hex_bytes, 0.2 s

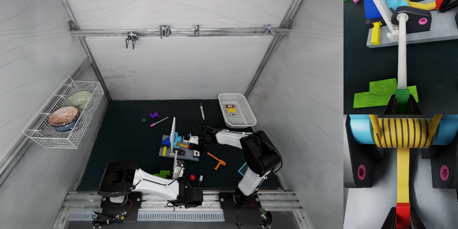R 116 825 422, -59 80 8, 14 0 99, 15. L 5 783 240, -8 69 72, 96 24 -13, 16. Camera 862, -1 76 65, 100 1 0

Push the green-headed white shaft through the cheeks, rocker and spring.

8028007FC800800800FFF7F87FC80D80F800814FFF
